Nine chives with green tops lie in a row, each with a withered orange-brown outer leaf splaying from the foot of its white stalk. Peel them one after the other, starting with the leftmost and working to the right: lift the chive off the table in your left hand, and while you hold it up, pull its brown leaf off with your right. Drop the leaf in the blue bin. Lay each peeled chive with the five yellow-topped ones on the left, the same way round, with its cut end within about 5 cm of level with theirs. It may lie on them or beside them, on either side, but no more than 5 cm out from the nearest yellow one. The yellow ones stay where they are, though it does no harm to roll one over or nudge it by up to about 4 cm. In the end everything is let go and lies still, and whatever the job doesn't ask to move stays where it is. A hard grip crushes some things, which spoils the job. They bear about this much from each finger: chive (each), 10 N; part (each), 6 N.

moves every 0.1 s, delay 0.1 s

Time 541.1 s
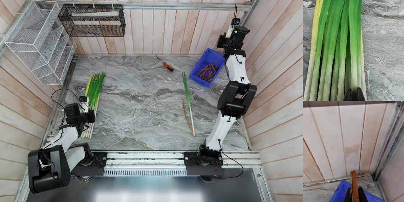C561 R606654435516534593598500483004 L413719348506570572600494497008

R500517499494501502500 L500500500500500499514
R500541499486502503500 L500500500500500500508
R499563498479503505500
R498581495472504506500 L499494500
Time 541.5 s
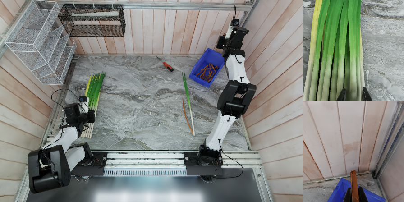C561 R607661435517540590598500481004 L413719348507569572600493497021

R497589492469505507500 L500487500
R493582486469505507500 L512473500
R488571480471504506500 L525461502500500500500
R481547472477503505500 L549463503499501498507
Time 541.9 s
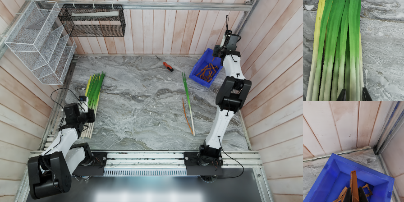C561 R607686434518565574597500477004 L416712348508567573600495495021

R477528466482502504500 L563476500497499497507
R480514469488502503500 L570492496495496498500
R483507470490501503500 L566496498496492499500
R489494478495501502528 L562494503499489499500
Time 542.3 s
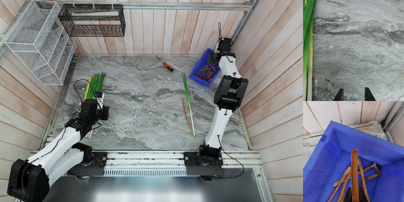C561 R602697428516575564597499476004 L444707346519569570598492481027

R493486483498501501528 L562489509502488498500
R492482483500500501514 L566486512505488497500
R491482480501498501500 L571484514507489496500
R487472473507493501500 L574486513507491495500
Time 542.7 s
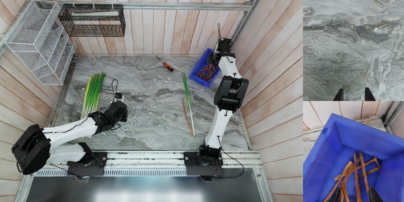C561 R602695426516576563597499476031 L468708346517572567598493483027

R484461469512488501500 L574488511507492495500
R481445465519483501500 L575490510506494496500
R480433467525480500500 L576492509505495497500
R480431466527478500500 L576495507504496498500
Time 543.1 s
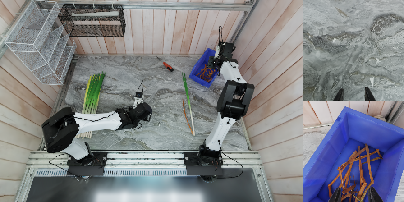C561 R597686415508568573599502487031 L496706347520568570598488483027

R478434466527476499500 L574498504503497500500
R477445471523477499500 L572502502503497501500
R477455473520479500500 L571504501502498503500
R479468480514483500500 L570507501502498504500
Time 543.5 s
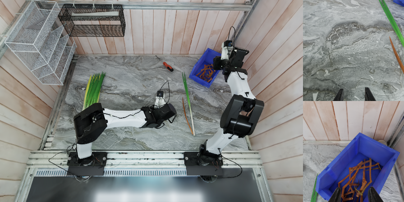C561 R594668406495548588600502505031 L525706348525566571597483482027

R481478483510487500500 L570508500502499504500
R485487488506490500500 L567513499502499505500
R488494490503493501500 L564518498502499506500
R491496491502495501500 L549527497501499507500
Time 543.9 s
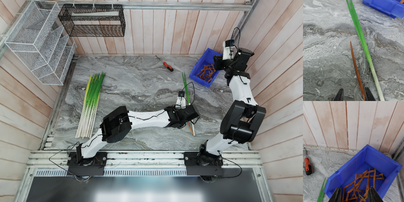C561 R592663404488541590599500513031 L553707349529563572596479480027

R492498491501496501500 L533535496501499509500
R492499491500497501500 L512536496500498510500
R492499491500497501500 L502530497501498510500
R494498492 L494519496501498508500
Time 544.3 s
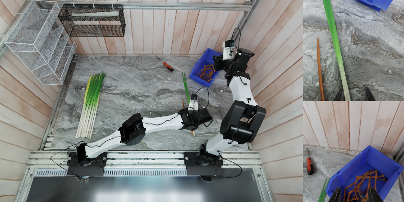C561 R591663403486540590599501515031 L564716349528564571596481479027

R496498495 L493509496502498506500
R498500497 L495504497502498505500
R499503499 L495504497502498505500
R500504499 L495504497502498505500
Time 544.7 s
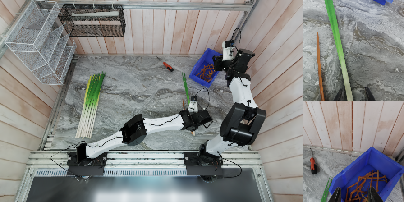C561 R590662402484539591599501517031 L564717349527565571596482479027

R500503499 L494506496502498505500
R500502499 L495508496502499505500
R500502499 L496507497501499503500
L498504499
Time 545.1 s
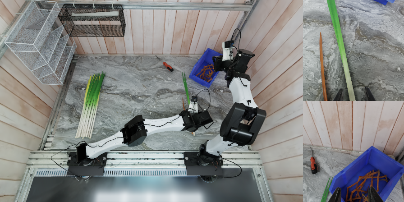C561 R590662402484540590599501517031 L563718348524565572597486480027

L498502501
L499501501
hold
hold
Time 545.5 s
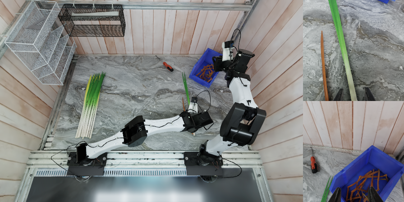C561 R589663402484540590599501517031 L563718348523564573597486481027

hold
L500502505500502500500
L500503508500503499500
L501509508500503499500
L503507507500503497500
L507501506501503495500
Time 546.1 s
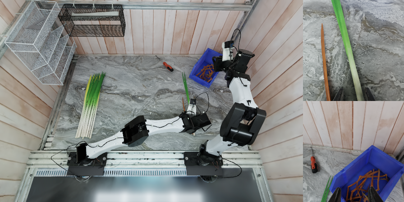C561 R589663402484540590599501517031 L562724348523564573597489480027

L505504505500502496500
L502505504499502498500
L501507503498502499500
L500506503497502499500
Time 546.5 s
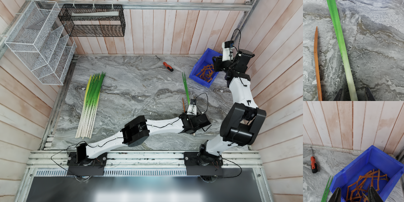C561 R589663402484540590599501517031 L564724349525562575597486479027

L499507502497502500500
L499507502497502501500
L498507501497502501500
L498507501496502501500
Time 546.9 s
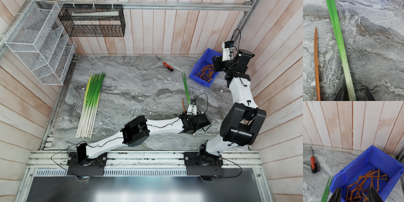C561 R590663402484540590599501517031 L564724349526561575597485479027

L498507501496502501500
L498507501496502501500
L498507500497502501500
L497507499497502502500
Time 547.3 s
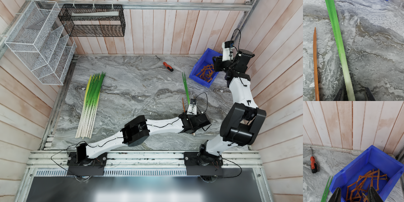C561 R590663402484540590599501516031 L564724350527561575596484479027

L497507499497502502500
L497507499497501502500
L497506499497501502500
L497506499
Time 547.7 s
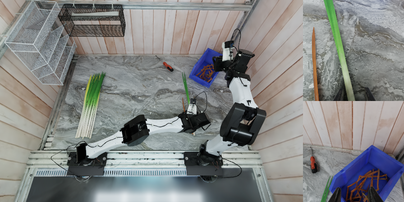C561 R590663402484540590599501516031 L564724350527562574596484478027

L497506499
L497506499
L497506499
L497506499499500502481
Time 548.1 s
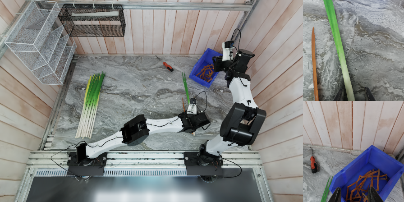C561 R590663402484540590599501516031 L564724350528562573596483478027

L497506499499500502481
L498506498499500502491
L499505497
L499505497
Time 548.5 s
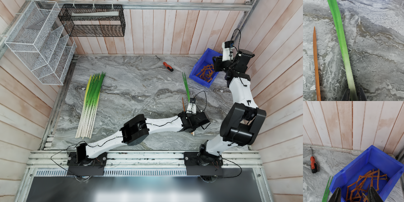C561 R590663402484540590599501516031 L564724350527563573596483478011

L499505497
L499500497499501501500
L500495497499501500500
R496501499501499500500 L500482497498502497500
R492501497501497500500 L500469497497503494500
R482503493502493501500 L499447498496504490500
R472501490504489502500 L499426498496504485500
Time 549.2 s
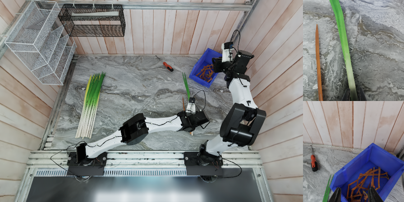C561 R589665400484541590599502517031 L561724350528567569596483477010

R454502484506482504500 L492405502497505478500
R440502481508477505500 L487384507498504471500
R429503477510472506500 L475375514499504464500
R424502475511470507500 L470375520501503460500
